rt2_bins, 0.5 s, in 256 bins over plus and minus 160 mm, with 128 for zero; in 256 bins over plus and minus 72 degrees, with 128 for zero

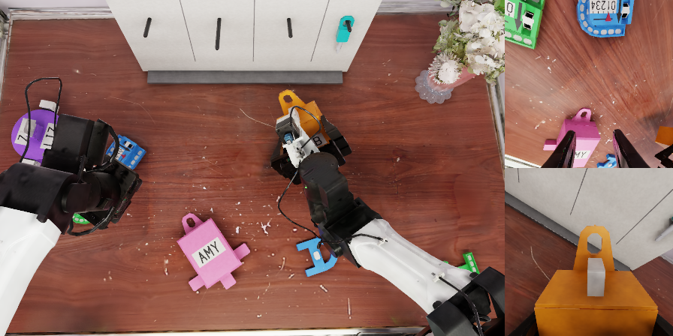R 417 -108 108, 90 11 -42, 30 -86 41, 82. L 298 210 141, 18 -18 -97, 80 -55 25, 35. Camera 159 2 859, 24 -1 -97, -2 -100 1

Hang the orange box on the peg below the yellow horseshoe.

0 148 140 114 163 96 109 146 128 128 128 128 128 128 159
